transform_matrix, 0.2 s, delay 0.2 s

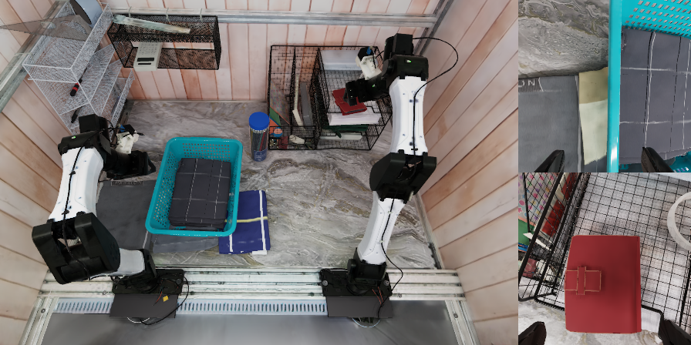R 502 -323 281, 55 16 -82, 29 -96 0, 85. L 283 329 177, 35 -25 -90, 1 -96 27, 55. Camera -182 -14 909, 53 0 -85, 1 -100 1
right matrix: 0.783 0.287 0.552 0.502 0.237 -0.958 0.162 -0.323 0.576 0.005 -0.818 0.281; gripper: 0.085
left matrix: 0.935 0.005 0.355 0.283 0.100 -0.963 -0.250 0.329 0.340 0.270 -0.901 0.177; gripper: 0.055

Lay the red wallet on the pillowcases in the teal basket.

right matrix: 0.782 0.313 0.540 0.508 0.253 -0.950 0.184 -0.316 0.570 -0.007 -0.821 0.272; gripper: 0.086
left matrix: 0.935 0.005 0.354 0.283 0.100 -0.963 -0.250 0.329 0.340 0.269 -0.901 0.177
